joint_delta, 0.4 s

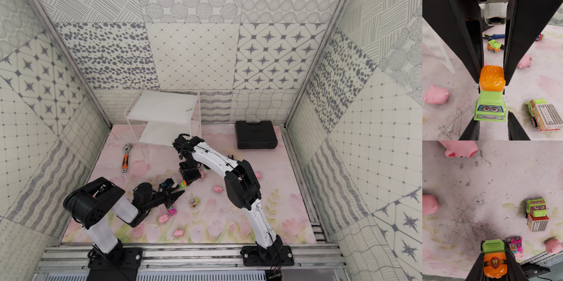R joints 44 127 114 -73 -14 104, 293 33 99, -15 22 -97, -87 -50 2, 25. L joints -30 103 13 68 25 13, 268 69 61, 53 -79 -32, -84 -55 -4, 33. Camera -119 -69 903, 63 -1 -77, -1 -100 1

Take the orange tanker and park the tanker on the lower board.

R502500497502496498495 L499490505512508505485
